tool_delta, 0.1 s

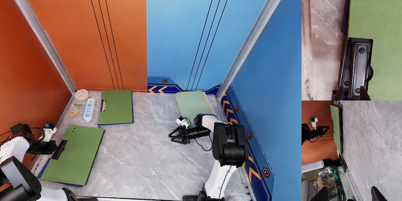R 128 730 356, -93 35 -7, 35 94 2, 55. L -524 756 305, -1 95 32, 100 2 -3, 21. Camera 835, 1 76 65, 100 -1 0

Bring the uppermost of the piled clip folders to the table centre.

R500500500500500500501 L503503497500506507501
